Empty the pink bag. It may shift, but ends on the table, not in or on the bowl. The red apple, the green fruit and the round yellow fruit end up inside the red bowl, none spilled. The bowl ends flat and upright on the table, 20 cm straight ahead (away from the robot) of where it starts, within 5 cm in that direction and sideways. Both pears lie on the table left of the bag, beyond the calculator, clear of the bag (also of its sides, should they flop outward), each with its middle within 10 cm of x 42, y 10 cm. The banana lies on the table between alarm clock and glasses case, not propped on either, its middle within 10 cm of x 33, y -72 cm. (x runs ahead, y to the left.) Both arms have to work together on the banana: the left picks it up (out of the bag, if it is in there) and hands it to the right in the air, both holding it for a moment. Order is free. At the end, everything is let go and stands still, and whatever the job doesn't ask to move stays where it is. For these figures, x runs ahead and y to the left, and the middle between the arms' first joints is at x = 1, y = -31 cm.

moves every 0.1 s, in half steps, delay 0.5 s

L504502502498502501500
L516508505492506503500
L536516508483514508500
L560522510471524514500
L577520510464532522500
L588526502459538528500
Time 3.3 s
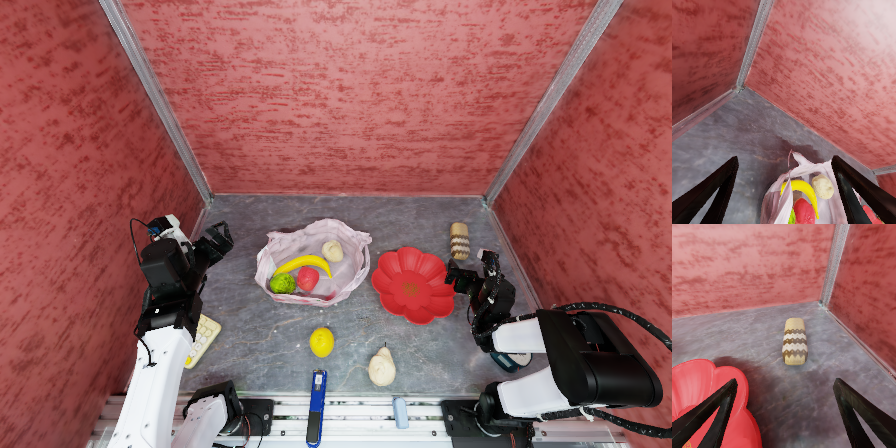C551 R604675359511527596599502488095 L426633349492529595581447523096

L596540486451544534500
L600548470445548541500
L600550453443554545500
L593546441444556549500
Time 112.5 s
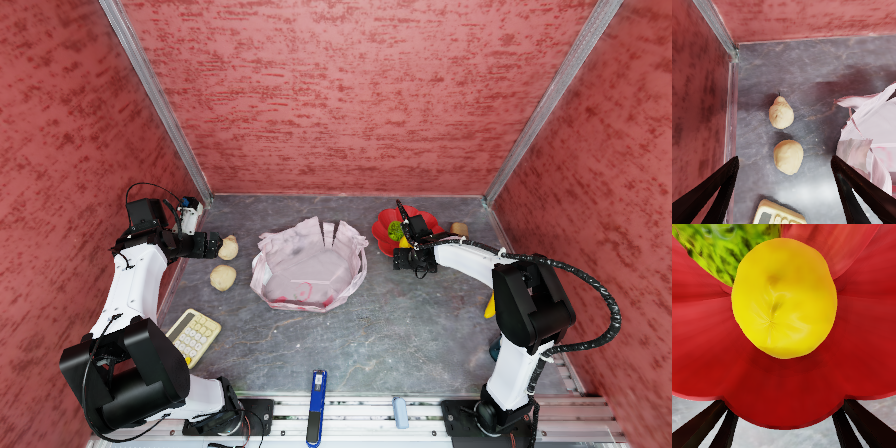C551 R566693367503593536600499495079 L412653358505577563600499493095

R484428485505496506500
R491444484
R490444487
R488438494
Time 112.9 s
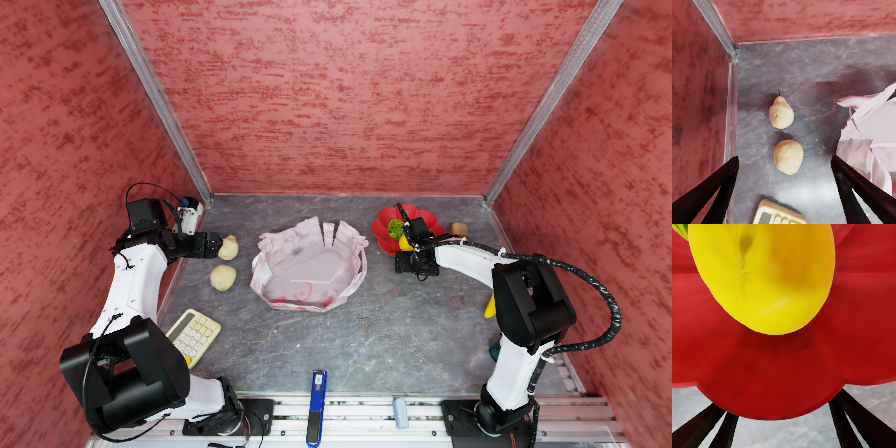C551 R567694363504594533600497495079 L412653358505577563600499493095

R486436498505498506500
R489444498505498506500
R489450498504498505500
R489454498504498505500
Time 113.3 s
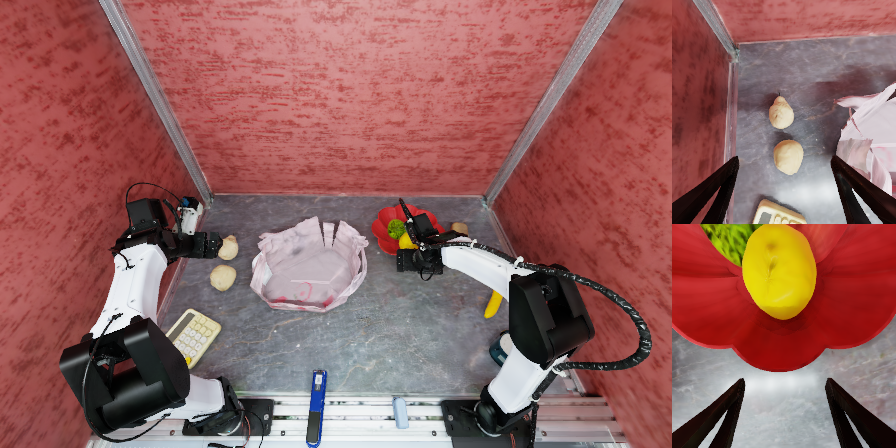C551 R567686361503594534600498496079 L412653358505577563600499493095

R487452500505498506500
R488450501505498506500
R488452501506498505500
R488458504506498505500
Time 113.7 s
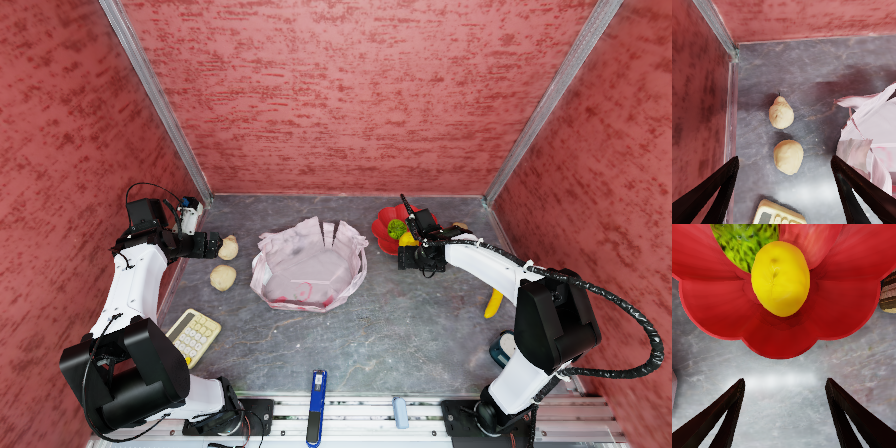C551 R566681360503594534600498496079 L412653358505577563600499493095

R490464503506498505500
R489468506506498505500
R489468506506498505500
R488466507506498505500
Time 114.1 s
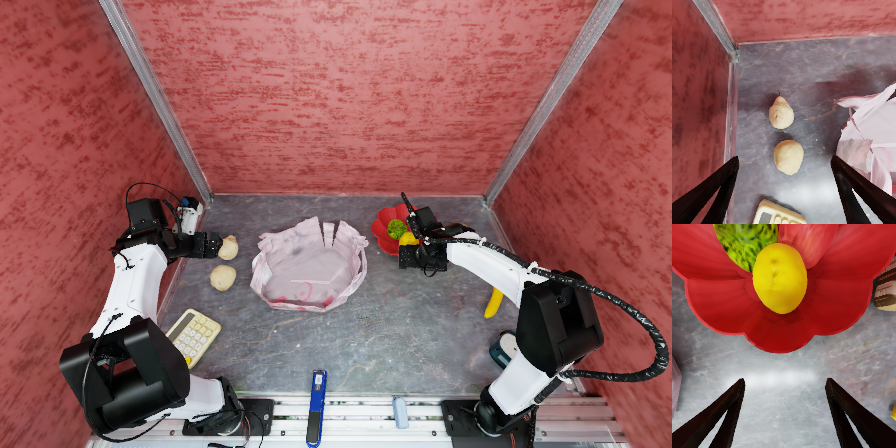C551 R567679359503594533600498496079 L412653358505577563600499493095

R489470506506498505500
R491480504504498505500
R496496501
R496504498
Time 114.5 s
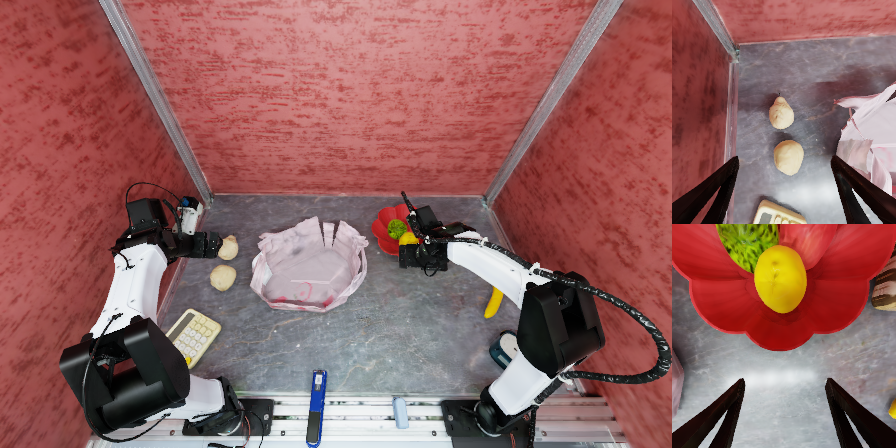C551 R566678358503594533600498496079 L412653358505577563600499493095

R499506498
R499504498
R500504500
R500504500
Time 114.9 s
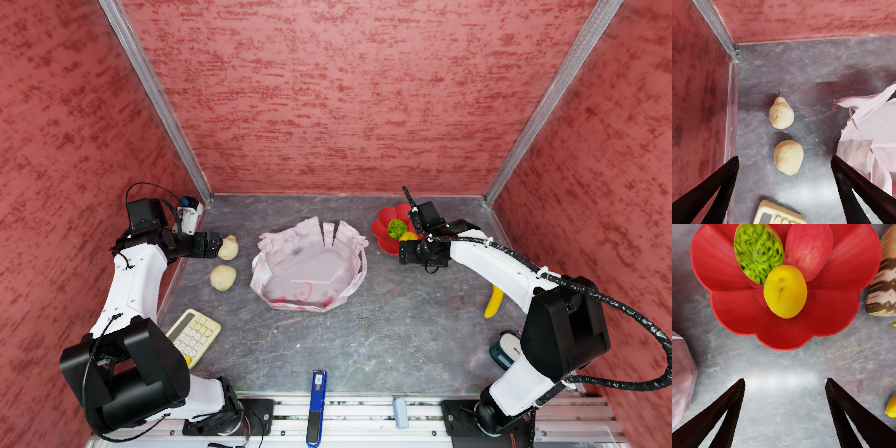C551 R565673360502593536600500496079 L412653358505577563600499493095

R501504502
R501504502
R501504502
R501504502
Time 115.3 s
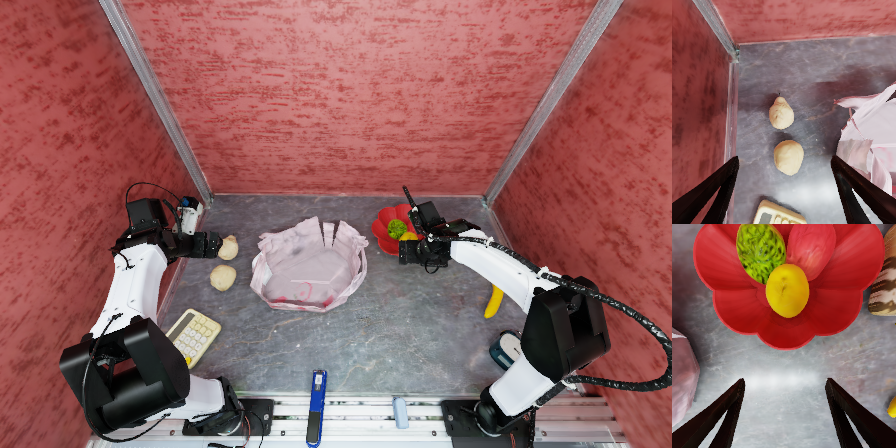C551 R565673359501593536600501497079 L412653358505577563600499493095

R501504502
hold
hold
hold
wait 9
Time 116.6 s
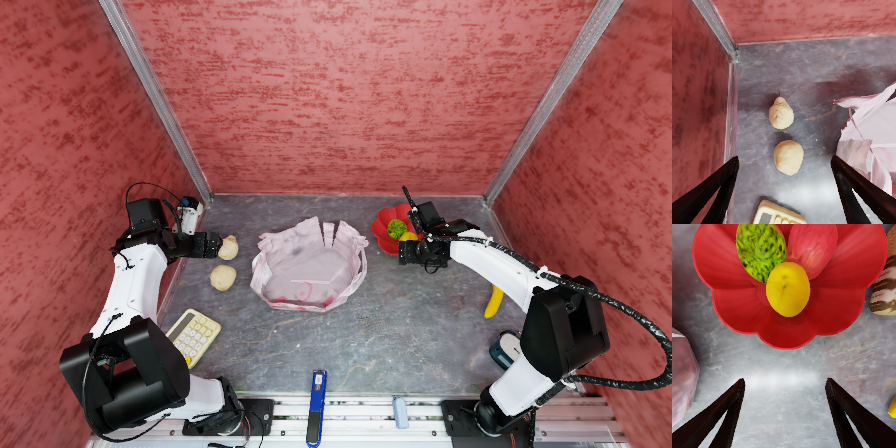C551 R565674359500594535600501497079 L412653358505577563600499493095

hold
hold
hold
hold
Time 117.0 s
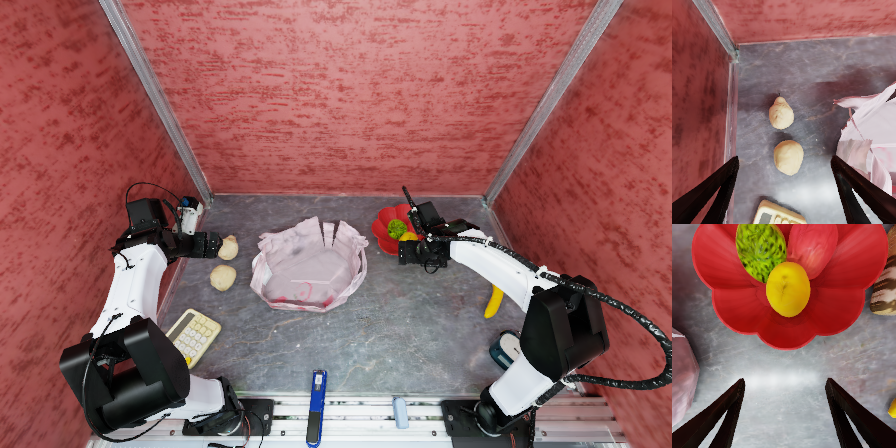C551 R565674359500594535600501497079 L412653358505577563600499493095

hold
hold
hold
hold
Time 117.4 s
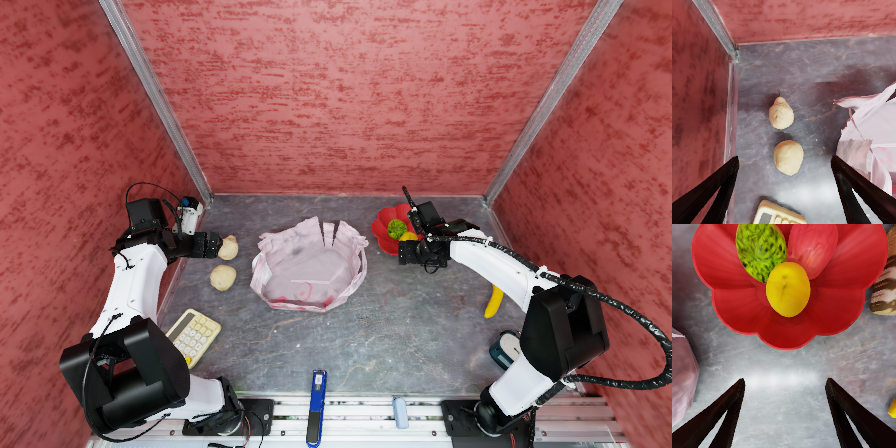C551 R565674359500594535600501497079 L412653358505577563600499493095

done
